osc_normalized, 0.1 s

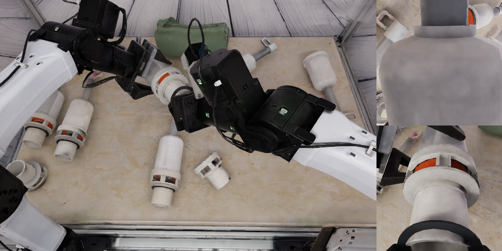R 286 13 262, 55 49 -67, 47 -85 -24, 63. L 391 86 224, 25 -66 -71, 58 -48 66, 72. Camera 5 1 695, 47 2 -88, 1 -100 -1

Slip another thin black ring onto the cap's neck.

[0.022, 0.009, 0.001, 0.033, -0.067, -0.019, -0.10, 0.000, 0.000, 0.000, 0.000, 0.000, 0.000, -0.26]
